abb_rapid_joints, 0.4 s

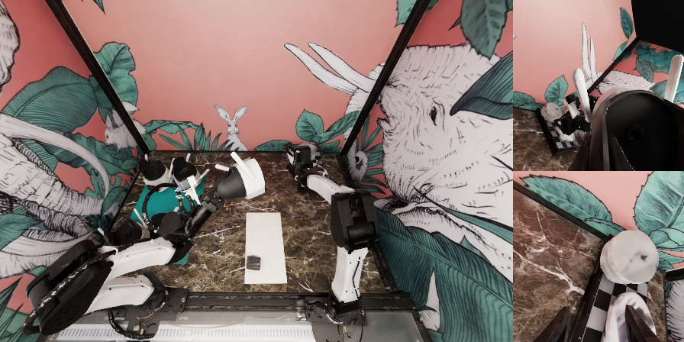R joints 15 118 85 -4 12 -25, 562 -202 124, 81 -3 -59, 30 -83 46, 53. L joints -35 75 20 77 2 -47, 295 85 290, 73 -58 36, -63 -38 68, 17. Camera -56 -34 795, 64 3 -77, 6 -100 1
T_ROB_R: MoveAbsJ [14.5,117.9,85.4,-4.0,12.3,-25.4], vmax, fine, tool0;
T_ROB_R: g_MoveTo 52.9;
T_ROB_L: MoveAbsJ [-35.4,75.4,20.1,76.5,2.0,-46.7], vmax, fine, tool0;
T_ROB_L: g_MoveTo 16.6;

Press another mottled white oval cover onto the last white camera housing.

T_ROB_R: MoveAbsJ [19.1,126.8,85.9,13.3,32.7,-43.5], vmax, fine, tool0;
T_ROB_R: g_MoveTo 53.9;
T_ROB_L: MoveAbsJ [-35.8,75.3,19.8,77.4,1.2,3.2], vmax, fine, tool0;
T_ROB_L: g_MoveTo 0.2;
